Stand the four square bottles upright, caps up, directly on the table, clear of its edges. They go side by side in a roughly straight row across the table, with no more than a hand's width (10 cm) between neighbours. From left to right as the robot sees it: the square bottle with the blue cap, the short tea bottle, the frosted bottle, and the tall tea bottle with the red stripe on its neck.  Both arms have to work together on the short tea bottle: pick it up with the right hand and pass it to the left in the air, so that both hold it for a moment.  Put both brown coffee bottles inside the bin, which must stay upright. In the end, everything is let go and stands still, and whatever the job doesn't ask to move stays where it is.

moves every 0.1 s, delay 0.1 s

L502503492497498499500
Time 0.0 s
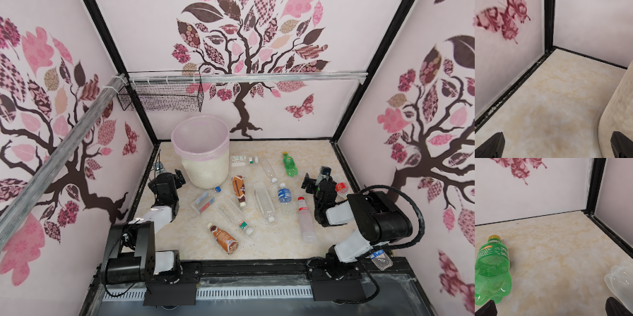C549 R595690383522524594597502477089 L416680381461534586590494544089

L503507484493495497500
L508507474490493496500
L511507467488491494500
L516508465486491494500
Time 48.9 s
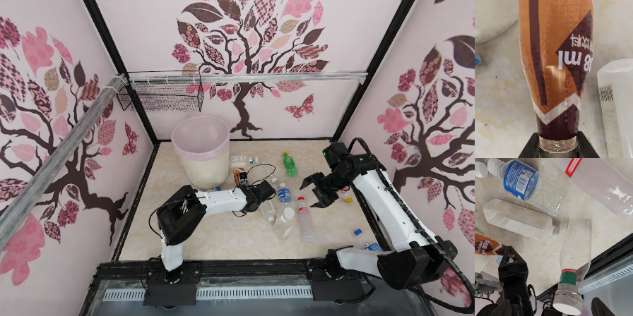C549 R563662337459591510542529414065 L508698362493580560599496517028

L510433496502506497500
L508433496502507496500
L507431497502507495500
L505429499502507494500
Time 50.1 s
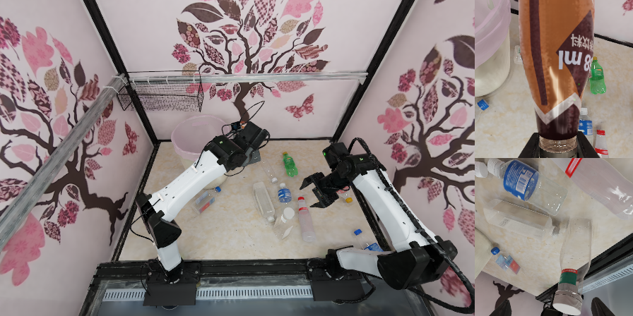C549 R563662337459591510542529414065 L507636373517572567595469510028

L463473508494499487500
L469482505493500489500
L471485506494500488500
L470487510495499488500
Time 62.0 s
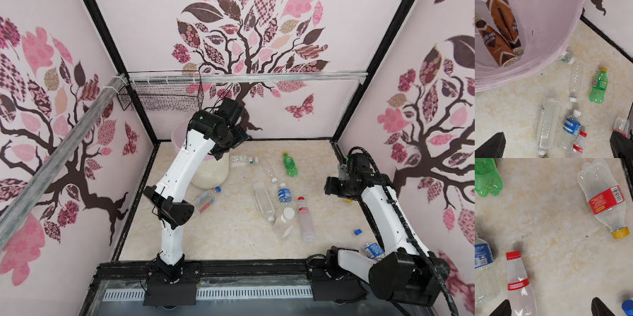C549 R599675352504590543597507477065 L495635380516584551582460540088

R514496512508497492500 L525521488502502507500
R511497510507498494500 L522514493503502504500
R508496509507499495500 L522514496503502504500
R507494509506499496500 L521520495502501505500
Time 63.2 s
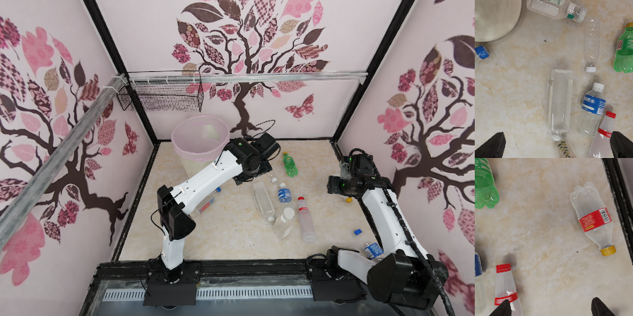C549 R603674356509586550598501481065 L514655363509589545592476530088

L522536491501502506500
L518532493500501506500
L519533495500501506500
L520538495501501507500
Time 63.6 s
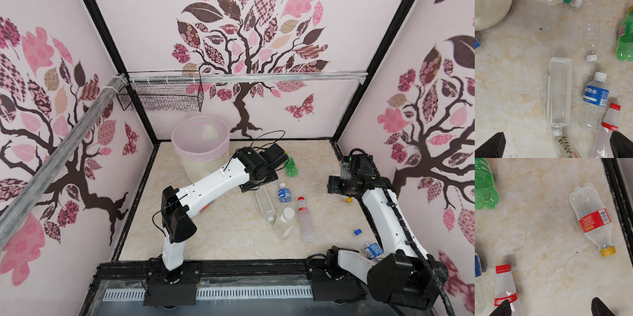C549 R603674356509586550598501481065 L519661358509589544594478527088

L521548492500502509500
L523554490499503509500
L522553491499503508500
L516543497500501507500
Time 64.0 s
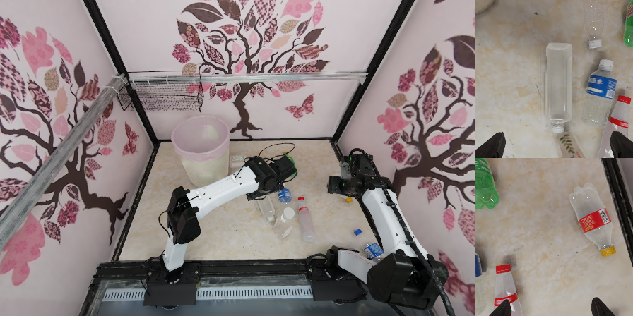C549 R603674356509586550598501481065 L526672352505591542596483523088

L513539500501501506500
L511536501501501506500
L508535501501501506500
L507535503501501506500
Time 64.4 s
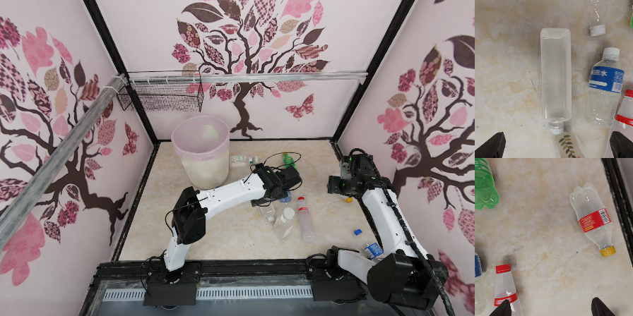C549 R603674356509586550598501481065 L529678351505591542596485522088

L504533505501500506500
L503531506501500506500
L502529506501500506500
L500528506500500506500
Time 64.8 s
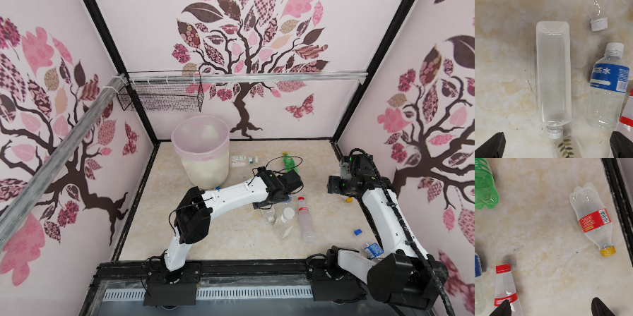C549 R603674356509586550598501481065 L531683351505591542597485521088

L498528506500500506500
L497528507500500506500
L497528506500500506500
L498525505500500506500
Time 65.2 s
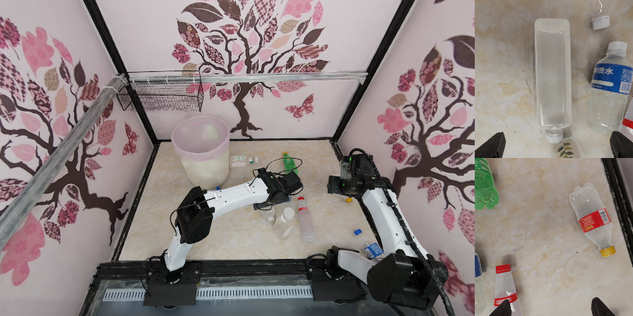C549 R603674356509586550598501480065 L531685351505591542597485521088

L498522505500500506500
L497521505500500506500
L497520505500500506500
L497520504500500506500
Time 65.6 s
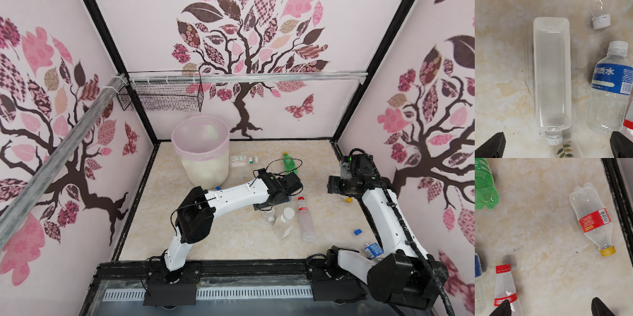C549 R603674356509586550598501480065 L532686351505591542597485521088

L496518504500500506500
L496511503500500504500
L498503502
L499498502
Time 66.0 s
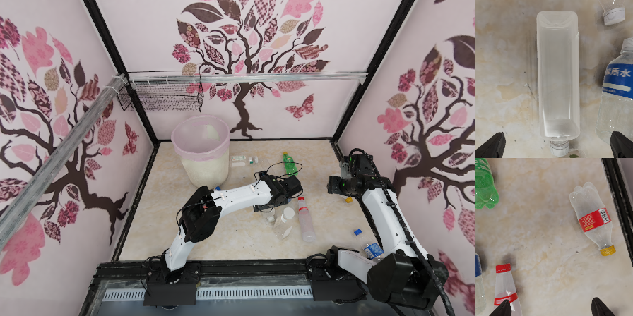C549 R603674356509586550598501480065 L531692352500591541597490521088

L499498501
hold
hold
hold
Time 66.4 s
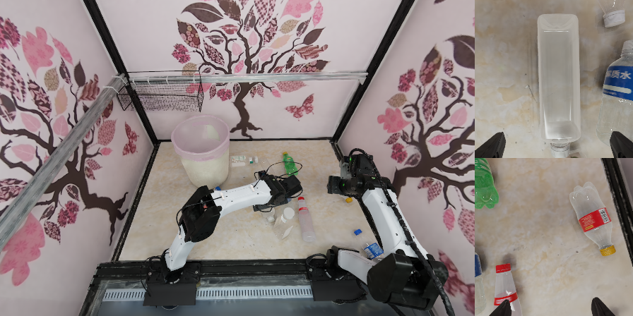C549 R603674356509586550598501480065 L531691352500591542597491521088

hold
L503509503501500499500
L506519507501499498500
L506531510
L506537512
L505531510
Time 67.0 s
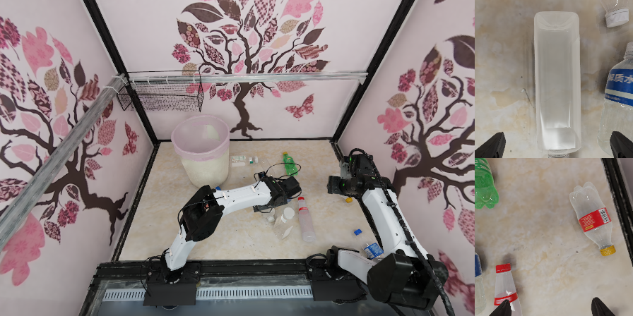C549 R603674356509586550598501480065 L531697354500591542597490522088

L506525509500500499500
L506519509
L505518507
L503519505
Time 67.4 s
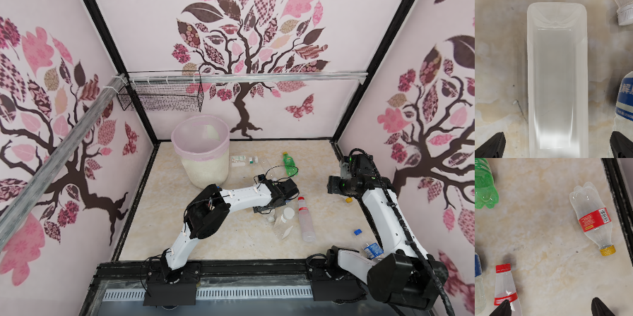C549 R603674356509586550598501480065 L532704357500590543597490522088

L503518504
L503516503
L502514502
L502514502
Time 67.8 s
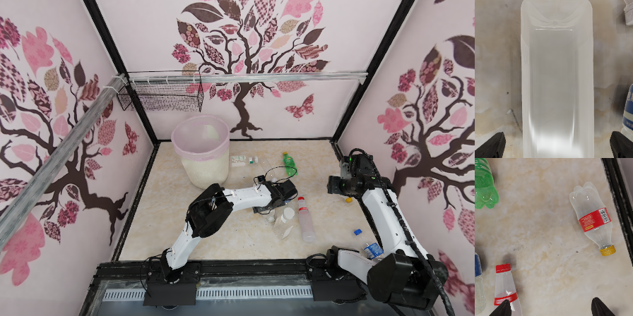C549 R603674356509586550598501480065 L532708358500590543597489522088

L502514502499500501500
L501515502
L501513501
L502507501
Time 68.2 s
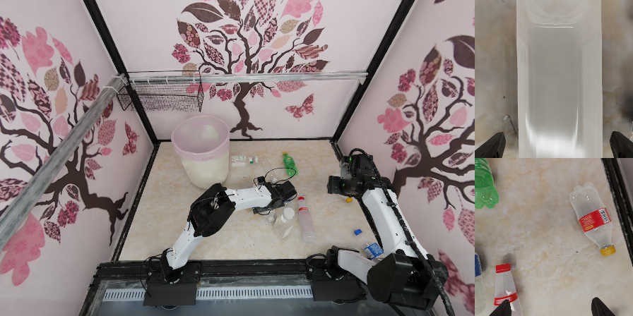C549 R603674356509586550598501480065 L532711359499590543597490523088

L502504501
L501504500499500499495
L501504500499500500495
L501504499499500500490
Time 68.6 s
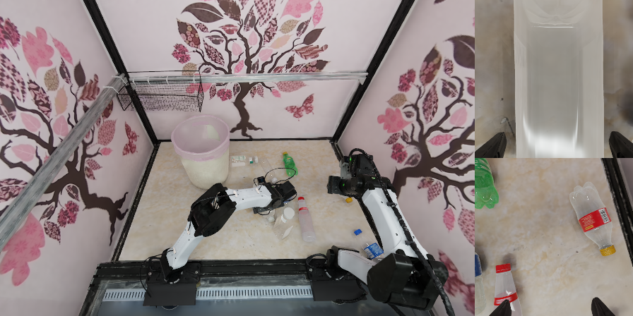C549 R603674356509586550598501480065 L532712360499590543597490523085

L501504499499500500490
L501503499499500500490
L502501499499500499490
L502500499499500499490
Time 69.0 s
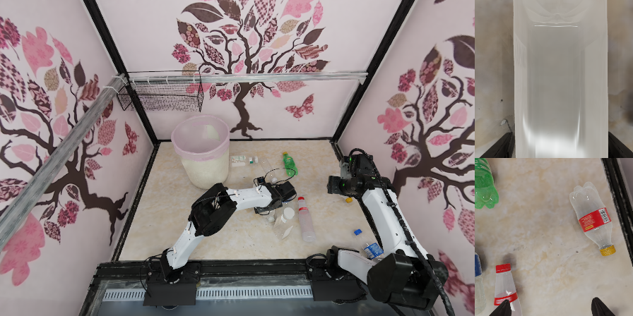C549 R603674356509586550598501480065 L532713360499591542597491523071

L502500499500500499490
L502500499499500499490
L502500499499500499490
L501500499499500499490
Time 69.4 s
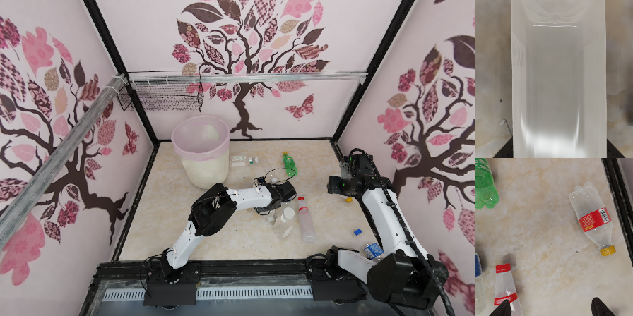C549 R603674356509586550598501480065 L532713360499590543597491523057

L501500499499500499490
L501500499499500499490
L501500499499500499495
L501500499499500500495
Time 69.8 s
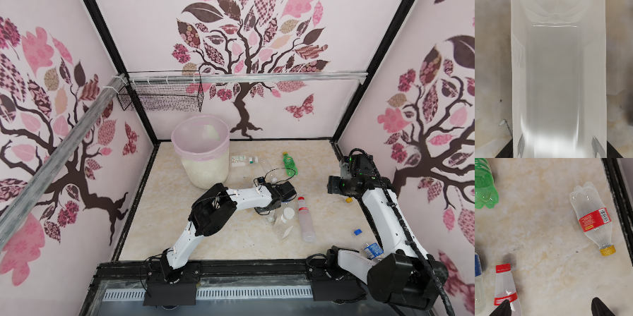C549 R603674356509586550598501480065 L532713360499590543597490523055

L501500499500500500495
L501500499500500500505
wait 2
L498488498499500501500
L496475498
L497462496497501500500
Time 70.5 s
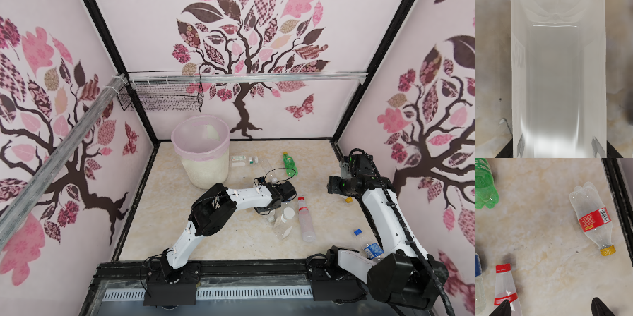C549 R603674356509586550598501480065 L532712359499591540597491523055

L499451496496501498500
L492448499492499494500
L484447501488497490500
L478452498484496488500
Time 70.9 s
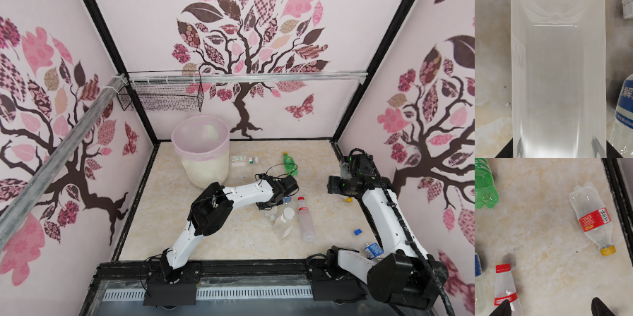C549 R603674356509586550598501480065 L533704358501594534597490524055

L480458492482496487500
L487464483480496487500
L492468477480497486500
L494469474479496486500
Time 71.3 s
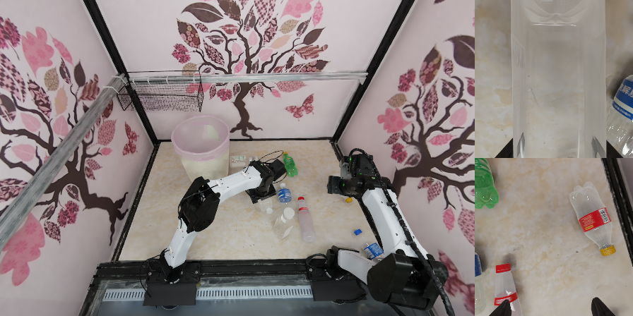C549 R603674356509586550598501480065 L526696357511599512593485534055

L494468473479495485500
L494468472479494485500
L496468472479494485500
L496470470479493485500
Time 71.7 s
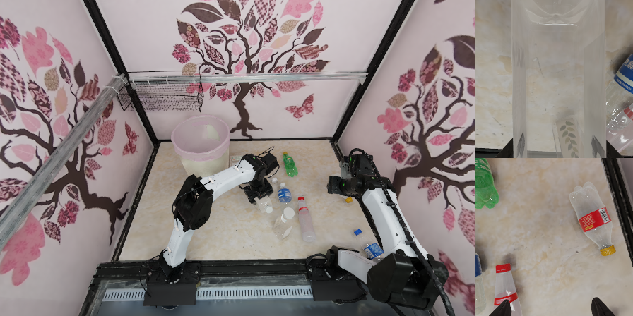C549 R603674356509586550598501480065 L525691351524597492589482542055

L495474468477493486500
L494476467476493486500
L495476468476494486500
L497475468476494486500
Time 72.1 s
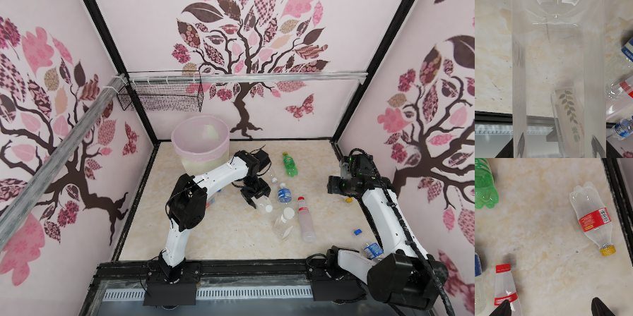C549 R603674356509586550598501480065 L524688345535590475584482551055

L498474468476494486500
L499473467476494486500
L499473467475493486500
L500473468475493485500
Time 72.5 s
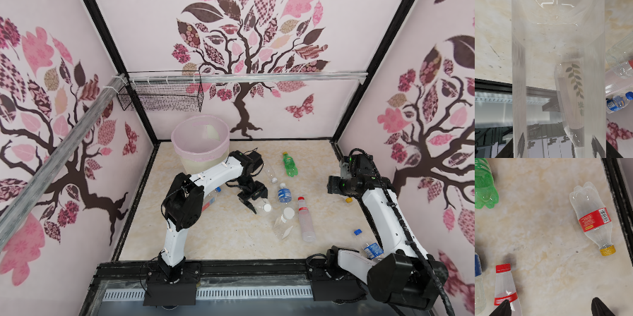C549 R603674356509586550598501480065 L523684337547577457578486561055

L501474469475493485500
L504475471475494485500
L506477474476494484500
L509482477478494485500
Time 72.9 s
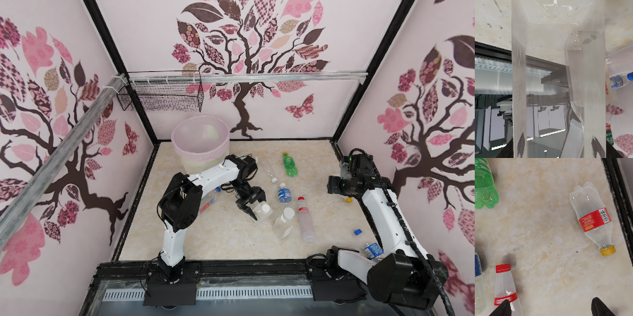C549 R603674356509586550598501480065 L524682330557559443573493568055

L510488480480495487500
L509496487487496490500
L507503491492498492500
L504507493495499495500
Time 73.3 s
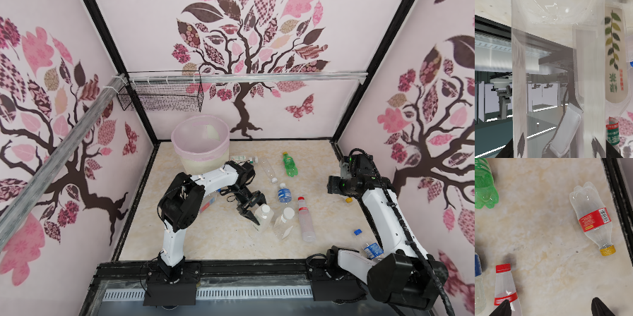C549 R603674356509586550598501480065 L525684326564547439570497571055

L503509495495499497500
L503510495495499498500
L502510494495499499500
L501508493495499499500
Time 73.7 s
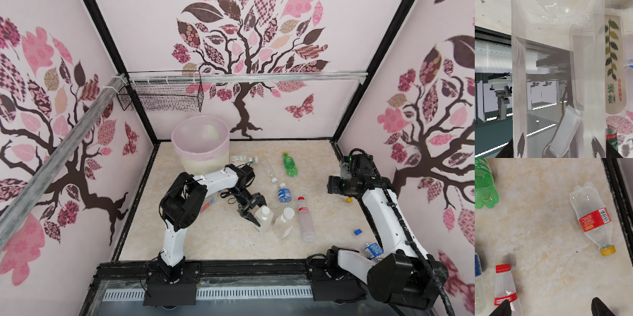C549 R603674356509586550598501480065 L526688327565546439570495572055

L500506493495500499500
L500507493495500499500
L500507492494500499500
L499506492494500499500
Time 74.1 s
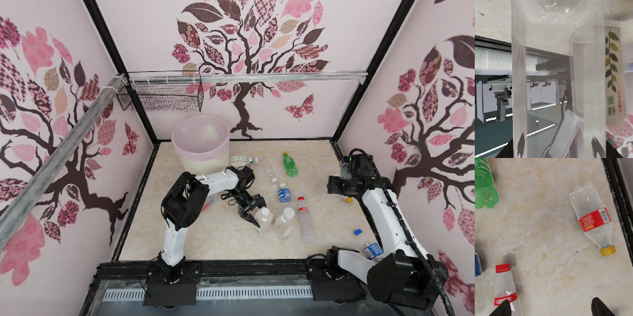C549 R603674356509586550598501480065 L526690327565546440570495572055

L500502492495500499500
L500499492495500499500
L500498492495500499500
L499498492495500499500
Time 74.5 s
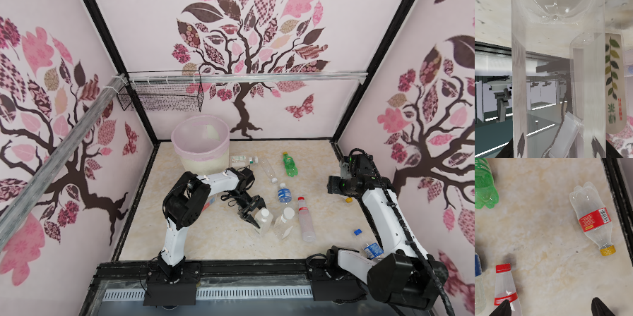C549 R603674356509586550598501480065 L526692327565545439570496572055

L499498492495500499500
L499497492495500499500
L500497493495500500500
L500497495497500500500
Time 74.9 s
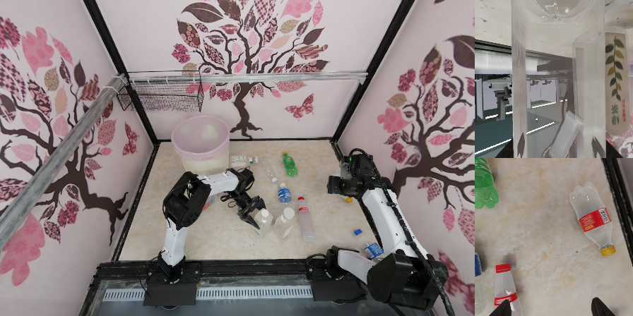C549 R603674356509586550598501480065 L526692326566544438570497572055

L500498497
L499499498
L499499499
hold
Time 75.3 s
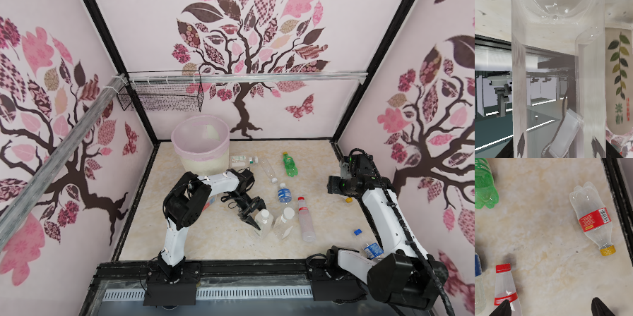C549 R603674356509586550598501480065 L526691325566542438570498572055

hold
hold
hold
R493500507499505504500 L500499500500500500528
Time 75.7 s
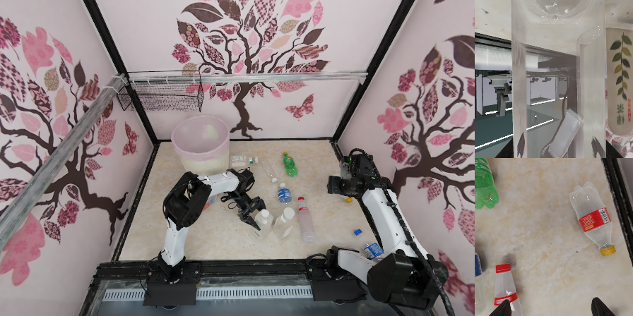C549 R603674356509586550598501480065 L526691325566542437570499572055

R487501513499510508500 L500499500500500500528
R477500522498514512500 L494495503501500500517
R470497529498516514500 L489491506501501500500
R473493528499516512500 L488490507
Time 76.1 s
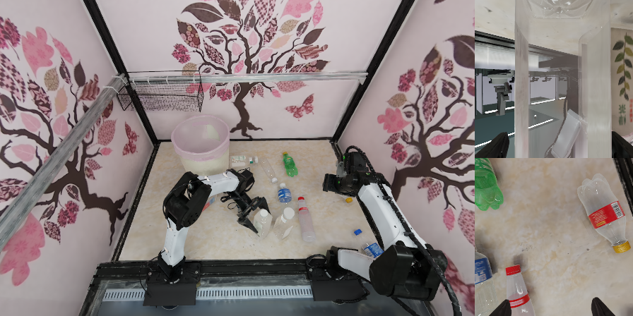C549 R598676359505588547596508474065 L525691324565542437570501572082

R473494527499517513500 L485485514503501499500
R472496527498519513500 L483484517503502499500
R472496526498517512500 L483485517503502500500
R470497527497517512500 L482491515505502504500
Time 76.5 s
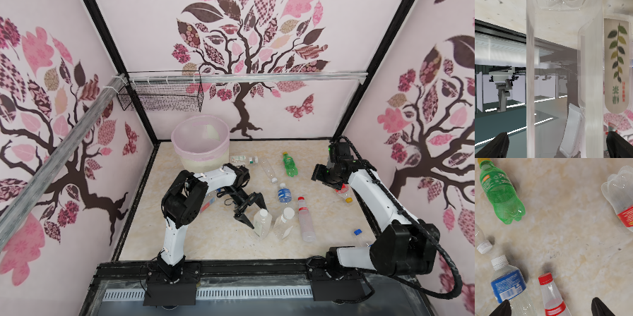C549 R588675368500590544591519462065 L522686328566541437569499572082

R469497526497518513500 L480498511506502508500
R470497525497517512500 L481501510508502509500
R468499525496517513500 L480500510513502511500
R466499526496517513500 L480498510517502511500
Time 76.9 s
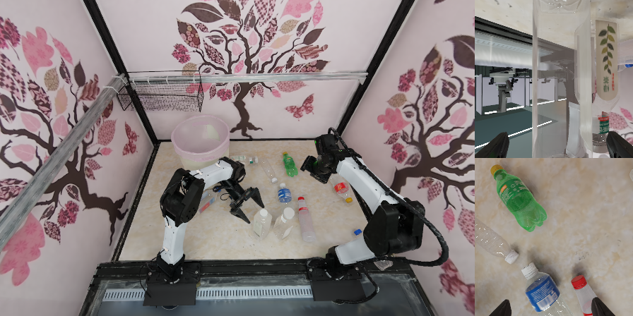C549 R579675376495591542581527449065 L518684331565545438569500572082

R467499524496516513500 L481495509519502511500
R465500524496516513500 L478494508520502511500
R464500524495516514500 L475498508521501512500
R465500523495515513500 L475501508520501511500
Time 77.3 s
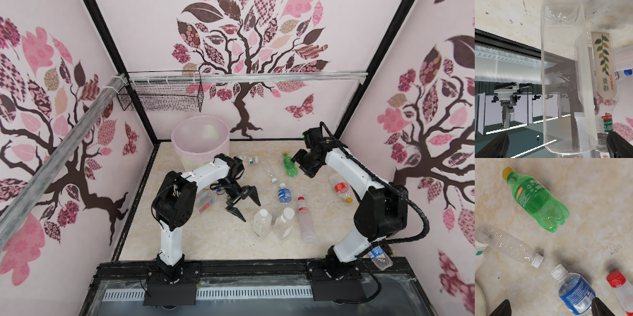C549 R568676386490591539568535435065 L513681332559560446571494570082

R464502524495515513500 L471503507520501511500
R463503523495516513500 L469503509522502511500
R465503522495515513500 L469504509521502510500
R463503522495516513500 L466503511523503510500
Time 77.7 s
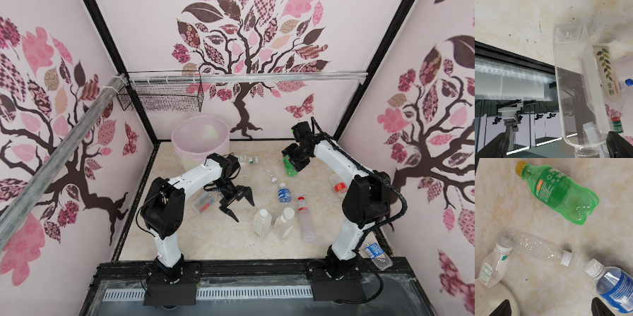C549 R559676393485591539555540427065 L506680331554570453572490569082

R462504523495516513500 L462504512524504509500
R464504522495515512500 L463504512523505509500
R463506522494515513500 L461503513523505508500
R463508523494515513500 L459503514524506509500
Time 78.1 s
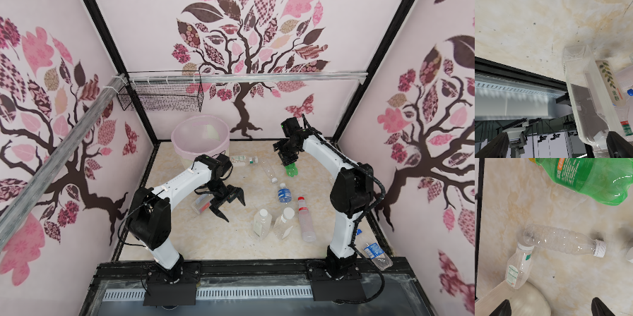C549 R548677402479590539539544419065 L497679332549580465573484566082

R465507522495514512500 L459504514523506509500
R464511521495514512500 L456503516524507509500
R464513522495513512500 L452503518525508509500
R469511519496511510500 L458503517522507509500
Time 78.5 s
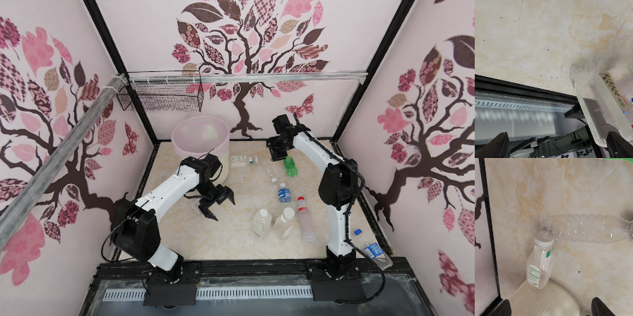C549 R538679410474588539522545414065 L486679333545587478576476561082

R472513517496509508500 L457502519524508509500
R475514515497508507500 L455502521525509510500
R479512513498506506500 L458503520522508510500
R482515510498504504500 L458501525523509510500
